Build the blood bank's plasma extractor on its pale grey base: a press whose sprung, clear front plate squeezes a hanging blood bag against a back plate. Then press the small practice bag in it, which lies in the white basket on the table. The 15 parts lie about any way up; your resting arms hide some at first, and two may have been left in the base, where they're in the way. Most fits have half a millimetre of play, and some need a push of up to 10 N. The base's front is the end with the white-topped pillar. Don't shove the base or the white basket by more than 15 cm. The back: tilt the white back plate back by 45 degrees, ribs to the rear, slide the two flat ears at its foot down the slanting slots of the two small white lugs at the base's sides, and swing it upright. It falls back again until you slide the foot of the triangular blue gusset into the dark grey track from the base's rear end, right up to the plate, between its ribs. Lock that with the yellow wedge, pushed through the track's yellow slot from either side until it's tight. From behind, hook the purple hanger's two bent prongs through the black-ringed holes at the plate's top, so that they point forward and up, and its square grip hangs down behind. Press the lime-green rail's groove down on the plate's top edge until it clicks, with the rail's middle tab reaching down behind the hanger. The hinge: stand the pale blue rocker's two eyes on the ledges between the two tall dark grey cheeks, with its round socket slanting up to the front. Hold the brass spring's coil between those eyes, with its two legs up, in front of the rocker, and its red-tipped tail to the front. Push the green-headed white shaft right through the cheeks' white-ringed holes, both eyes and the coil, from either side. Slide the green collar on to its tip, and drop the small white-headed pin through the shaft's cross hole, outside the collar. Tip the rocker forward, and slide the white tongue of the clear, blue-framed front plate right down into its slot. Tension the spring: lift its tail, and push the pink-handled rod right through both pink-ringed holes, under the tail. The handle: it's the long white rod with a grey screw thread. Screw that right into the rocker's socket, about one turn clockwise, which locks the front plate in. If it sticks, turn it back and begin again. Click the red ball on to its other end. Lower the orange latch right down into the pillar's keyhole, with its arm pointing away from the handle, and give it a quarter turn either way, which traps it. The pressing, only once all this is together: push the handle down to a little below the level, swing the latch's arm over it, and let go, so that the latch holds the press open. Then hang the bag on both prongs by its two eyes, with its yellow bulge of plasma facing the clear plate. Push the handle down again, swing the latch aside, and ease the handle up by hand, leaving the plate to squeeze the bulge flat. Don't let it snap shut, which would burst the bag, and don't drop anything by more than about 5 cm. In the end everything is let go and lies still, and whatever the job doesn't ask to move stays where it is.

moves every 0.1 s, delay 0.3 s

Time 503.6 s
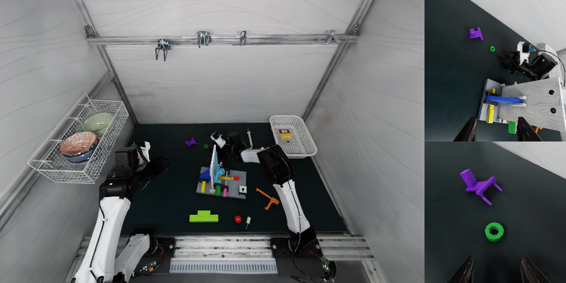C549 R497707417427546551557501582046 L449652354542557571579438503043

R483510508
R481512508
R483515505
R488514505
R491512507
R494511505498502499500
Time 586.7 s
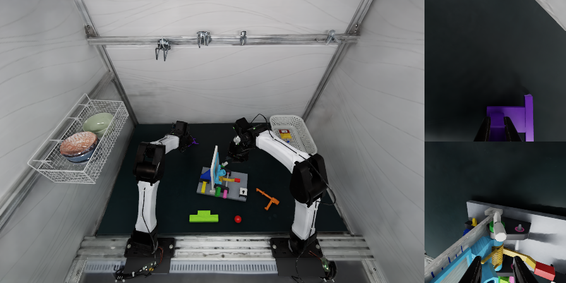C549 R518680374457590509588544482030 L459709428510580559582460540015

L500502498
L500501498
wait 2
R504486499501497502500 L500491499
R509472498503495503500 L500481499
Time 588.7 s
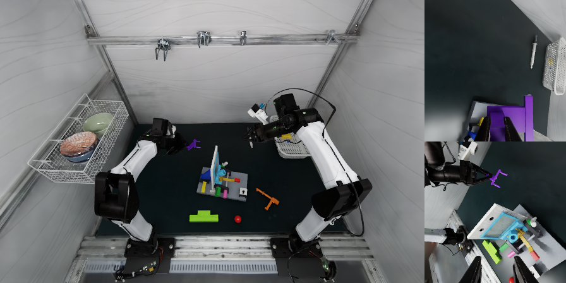C549 R531632367422560517558561554030 L467668388557568547572432511015

R499479487507495505500 L529488465507513489490
R499480489506496505500 L526492479506510492490
R499480489505496504500 L518491490506506494490
R499481489505497504500 L511490495506504496490
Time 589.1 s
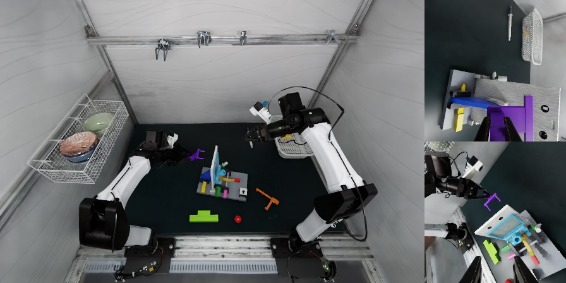C549 R531628365418555516551559563030 L473663370572558539563422500015

R499483490504497503500 L507490496505502497490
R500489493503498502500 L506490495505502497490
R500495497 L505491494504502497490
L505492494504503497490
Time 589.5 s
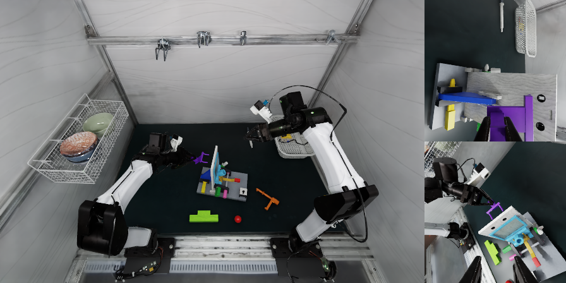C549 R530625363416553515549558566030 L478664366577554535559419495015

R500503501 L505492495504503498490
R500503502 L503494497503502499490
R500503502 L502498498
R500502502
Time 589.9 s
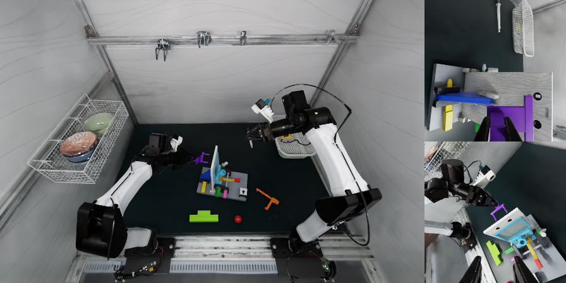C549 R530622362415551515546557568030 L478663366577552536558419493015

R500502502
R500502502
R500502502
R500502502
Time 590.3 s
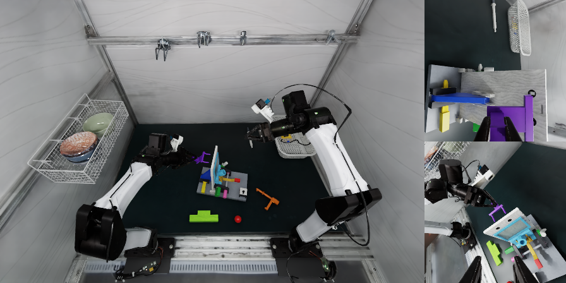C549 R530622362415551515546557568030 L479661365579550536557418490015

R500502502
R500502502
R500502501
R500502501
R500502501
R500502501
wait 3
L502502501499501498490
L505503501498502497490
L507504501498503495490
L507505502498502496490
L507505501497501496490
L508503501497501497490
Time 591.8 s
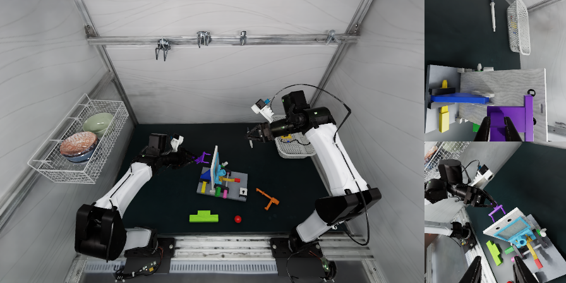C549 R530622362415551515546557568030 L480661365580549535556418489015

L506502502498500498490
L504503502
L501504503
L500504503
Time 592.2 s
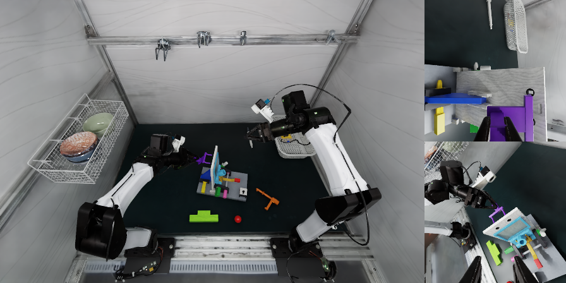C549 R530622362415551515547557568030 L482661364581547534554416488015

L500504503
L500504503
L500503502
L500502501
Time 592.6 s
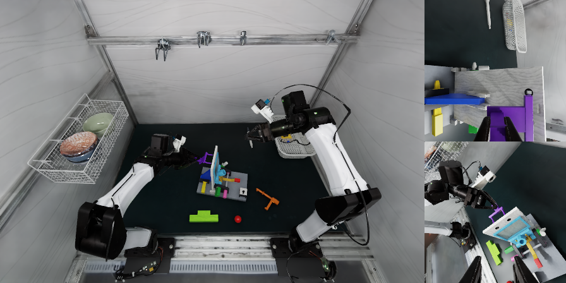C549 R530623362416551515547557567030 L482661364582547534553416488015

hold
hold
hold
L500500500500501501490
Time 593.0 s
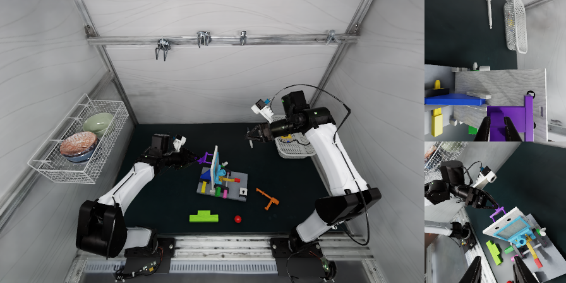C549 R530623362416551515547557567030 L482662365582547533553416490015

hold
L502499499
L503498499
L504497499
L505497499
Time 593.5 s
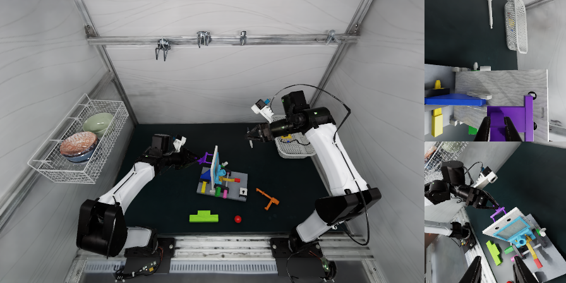C549 R530623362416551515547557568030 L482663365582548533553416490015

L506497499
L506497500
L506497501
L507497500
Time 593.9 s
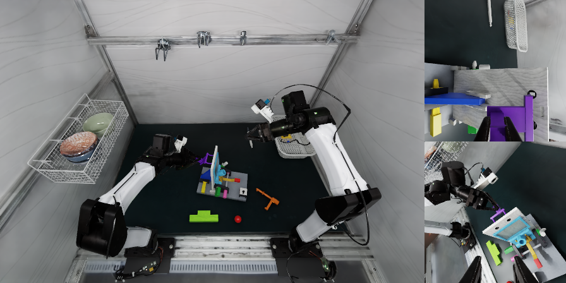C549 R530623362416551515547557568030 L484663364582548532553416490015

L505497500
L503498500
L501498500
L501498500
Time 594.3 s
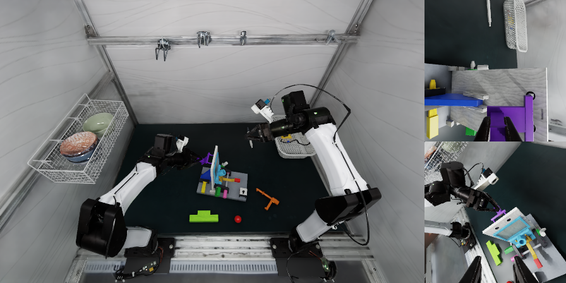C549 R530623362416551515547557568030 L485662364582548532553416490015

L501498500
L501498500
L500498500
L500498500
hold
L499498500
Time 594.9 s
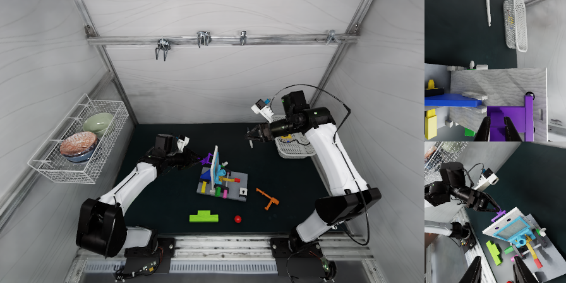C549 R530623362416551515547557568030 L486662364582548532553416490015

hold
hold
hold
hold
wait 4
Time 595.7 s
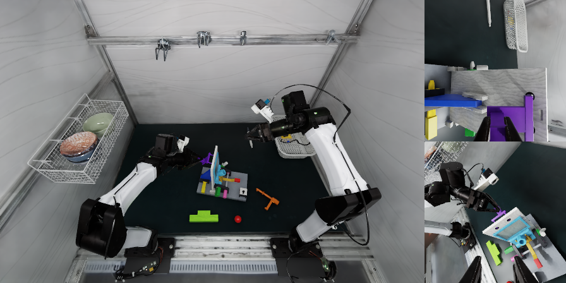C549 R530623362416551515547557568030 L486662364581548533554416490015

L502499500
L505499500
L506499499
L508499499
L506499500
L504499500
L503499500
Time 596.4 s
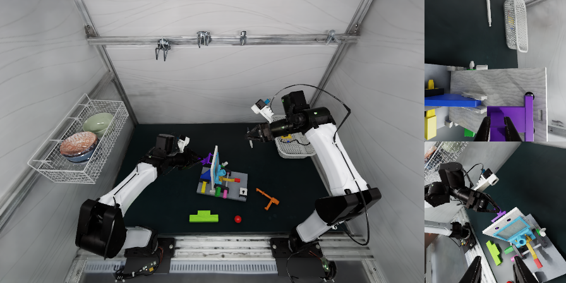C549 R530623362416551515547557568030 L486662364581548533554417490015

L503499500
L502499500
L502499500
L502499500
L502499500
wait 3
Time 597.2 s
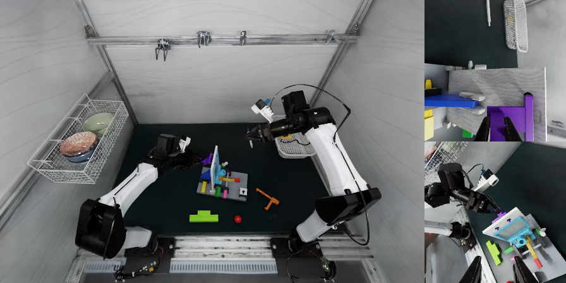C549 R530623362416551515547557568030 L487662364581548533554416490015

hold
L502502500499501496490
L504504499498501492490
L505506499497501489490
L507506499497501487490
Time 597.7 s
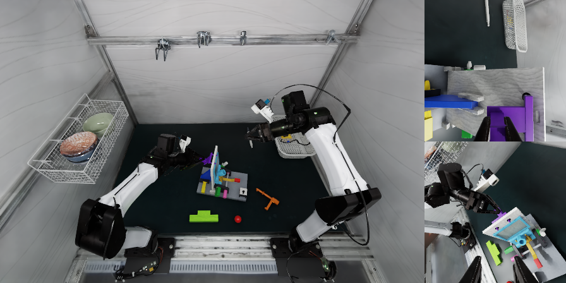C549 R530623362416551515547557568030 L488662364581548533554416489015

L507504498497502486490
L507504498497502485490
L507504499497503485490
L508504499496503484490
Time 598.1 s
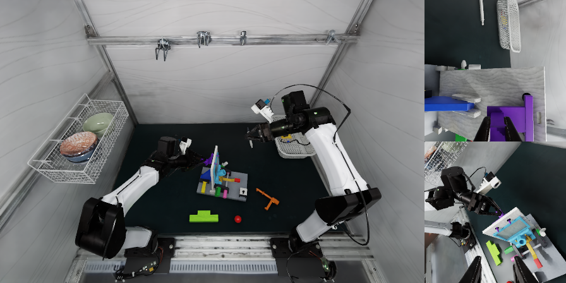C549 R530623362416551515547557568030 L490663363585541532546412491015

L508503499496503484490
L507503499497502485490
L506503499497502485490
L506502499497502485490
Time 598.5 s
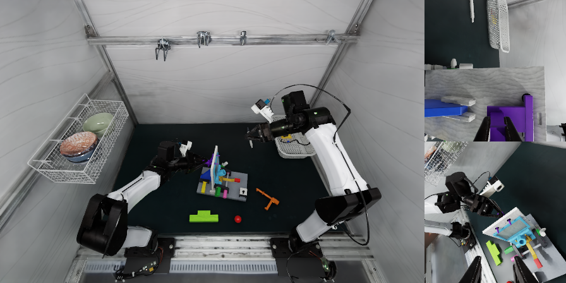C549 R530623362416551515547557568030 L491665363590531531535407493015

L507502499497502484490
L507502500497502484490
L506501500498501484490
L507501500498501485490
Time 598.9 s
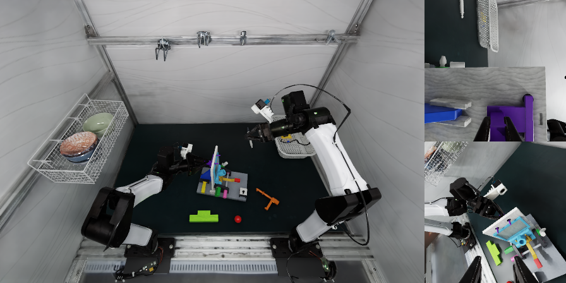C549 R530623362416551515547557568030 L493666363594517530519402497015

L507500500498500489490
L508499500499499493490
L506499500499499496490
L504499500
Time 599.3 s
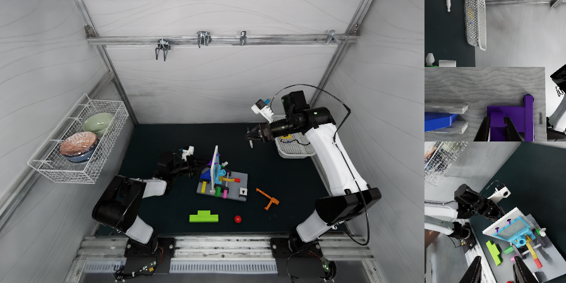C549 R530623362416551515547557568030 L494667363596505529506400499015

L503500501
L503500501
L503500501
L503500501
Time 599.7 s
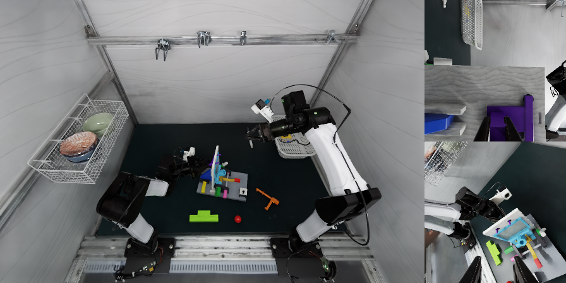C549 R530623362416551515547557568030 L496667362596501529500400502015

L502500501
L502500500
L502500500
L502500500
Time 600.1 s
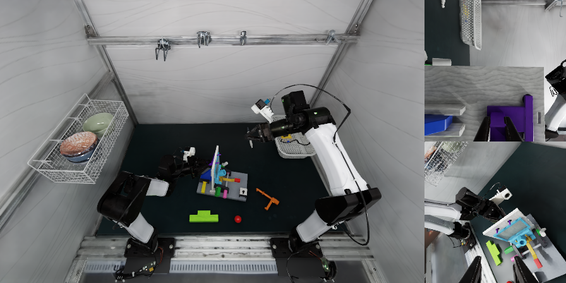C549 R530623362416551515547557568030 L496667362596500529500400501015

L502501499
L502501499
L500501499
L498501500
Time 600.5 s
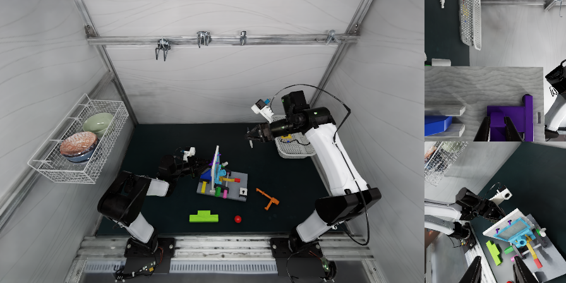C549 R530623362416551515547557568030 L496667362596500529500400500015

L498501500
L498501500
L498501500
L498501500
L498501500
L499501500
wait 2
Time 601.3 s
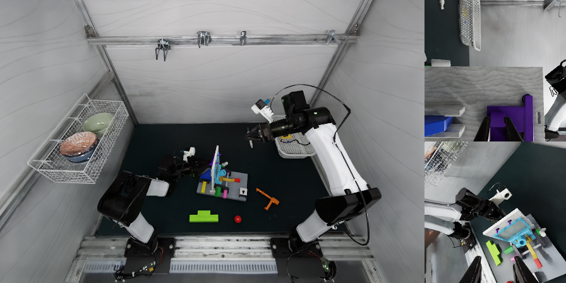C549 R530623362416551515547557568031 L496667362596499530499400500016

hold
L499501500500500501518
L499501500500500501518
L499501500500500501515
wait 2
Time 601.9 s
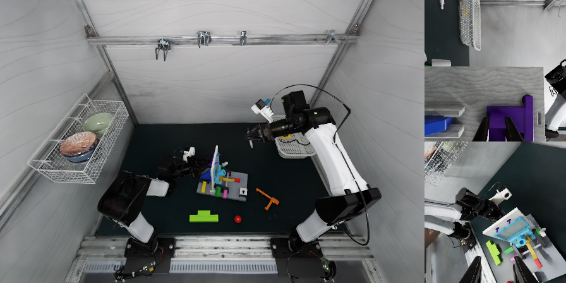C549 R530623362416551515547557568031 L496667362596499529499400500025

hold
L490501498
L482501495
L478500493
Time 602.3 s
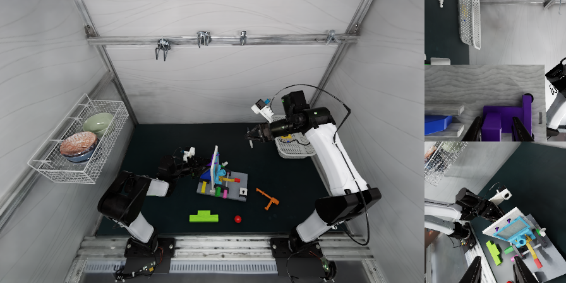C549 R530623362416551515547557568031 L496667362596499528500400499032

L484500494
L489501493
L490502492
L488501493
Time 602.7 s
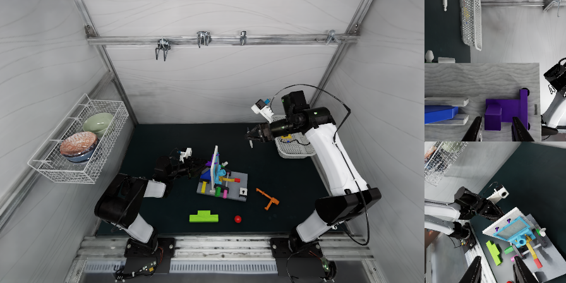C549 R530623362416551515547557568031 L491667361595500530500400499032

L488500494
L489500494
L490501494
L490501494
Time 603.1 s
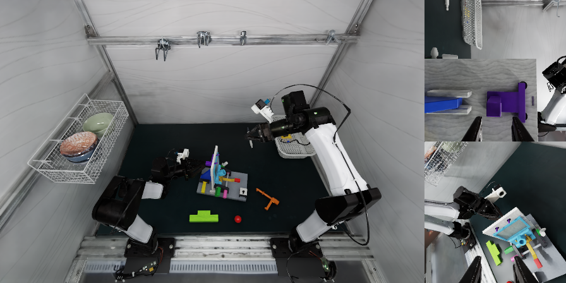C549 R530623362416551515547557568031 L489667360596500529500400500032

L492500495
L494501496
L497501497
L498501498
